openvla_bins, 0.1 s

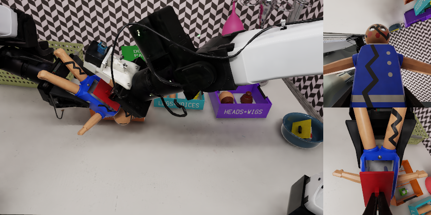R -99 -25 489, -71 15 69, 29 -83 48, 4. L -161 -36 517, 92 38 6, 31 -82 47, 60. Camera 480, 3 -76 -65

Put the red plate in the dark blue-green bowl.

128 128 128 128 128 128 0 128 128 128 128 128 128 51
